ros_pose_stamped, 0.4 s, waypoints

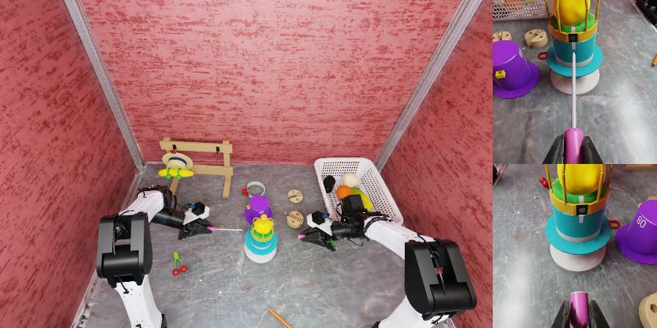R 309 -135 118, 8 88 -48, 100 -8 2, 13. L 326 193 131, -1 -88 -47, -100 2 -2, 14. Camera -97 72 888, 69 0 -72, 1 -100 2
right_pose: {position: {x: 0.3091, y: -0.1347, z: 0.1184}, orientation: {x: -0.628, y: -0.586, z: -0.380, w: 0.343}}
right_gripper: {position: 0.0132}
left_pose: {position: {x: 0.3257, y: 0.1925, z: 0.1306}, orientation: {x: 0.596, y: -0.617, z: 0.365, w: 0.363}}
left_gripper: {position: 0.0143}

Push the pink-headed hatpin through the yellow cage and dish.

right_pose: {position: {x: 0.3205, y: -0.1056, z: 0.1360}, orientation: {x: -0.614, y: -0.602, z: -0.366, w: 0.356}}
right_gripper: {position: 0.0000}
left_pose: {position: {x: 0.3241, y: 0.1789, z: 0.1334}, orientation: {x: 0.600, y: -0.610, z: 0.363, w: 0.368}}
left_gripper: {position: 0.0000}
